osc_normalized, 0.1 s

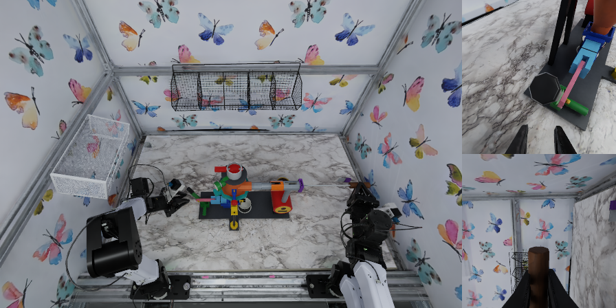R 270 -392 223, 95 -31 -2, -1 1 -100, 20. L 304 249 83, 44 -75 -50, -86 -51 1, 29. Camera -114 60 881, 63 0 -77, -1 -100 0

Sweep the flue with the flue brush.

[-0.001, -0.028, 0.001, -0.006, -0.007, 0.002, 0.83, 0.000, 0.000, 0.000, 0.000, 0.000, 0.000, 0.37]
